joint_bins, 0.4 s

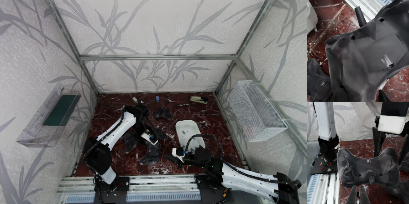R joints 61 45 16 19 -18 -3, 102 -9 201, 18 97 -17, 98 -18 -1, 2. L joints -30 97 84 -84 32 104, 197 86 174, -35 -40 -85, -73 68 -2, 52. Camera -82 64 912, 62 -2 -79, -2 -100 0

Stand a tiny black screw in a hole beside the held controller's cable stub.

128 128 129 128 128 127 0 128 128 128 128 128 128 31
